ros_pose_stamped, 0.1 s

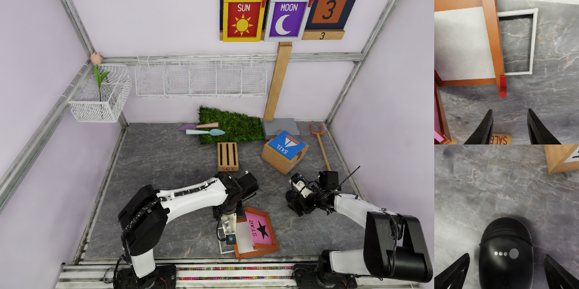R 275 -280 23, 41 28 -87, 57 -83 0, 90. L 189 25 87, 7 -2 -100, -6 100 -2, 41. Camera -117 64 877, 63 -1 -77, -1 -100 0
right_pose: {position: {x: 0.2746, y: -0.2805, z: 0.0230}, orientation: {x: -0.923, y: -0.286, z: -0.247, w: 0.075}}
right_gripper: {position: 0.0899}
left_pose: {position: {x: 0.1895, y: 0.0247, z: 0.0869}, orientation: {x: -0.029, y: 0.999, z: -0.009, w: 0.037}}
left_gripper: {position: 0.0409}

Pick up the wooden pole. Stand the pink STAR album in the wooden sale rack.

right_pose: {position: {x: 0.2755, y: -0.2823, z: 0.0604}, orientation: {x: -0.921, y: -0.287, z: -0.253, w: 0.072}}
right_gripper: {position: 0.0909}
left_pose: {position: {x: 0.1812, y: 0.0267, z: 0.1107}, orientation: {x: -0.040, y: 0.996, z: -0.064, w: 0.037}}
left_gripper: {position: 0.0421}
